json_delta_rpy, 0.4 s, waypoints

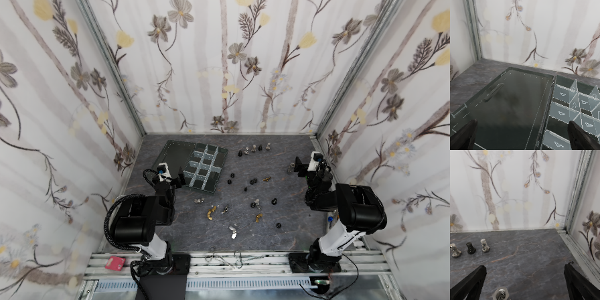R 428 -349 157, 99 -6 -8, -6 -100 -1, 82. L 377 323 132, 98 10 -16, 12 -98 12, 93. Camera -125 80 907, 63 -2 -77, -1 -100 2

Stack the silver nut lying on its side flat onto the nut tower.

{"right": {"position": {"x": -11.7, "y": -8.2, "z": -13.6}, "rotation": {"roll": -0.3, "pitch": 2.7, "yaw": 1.5}, "grip": 0.96}, "left": {"position": {"x": 0.1, "y": 0.2, "z": 0.2}}}
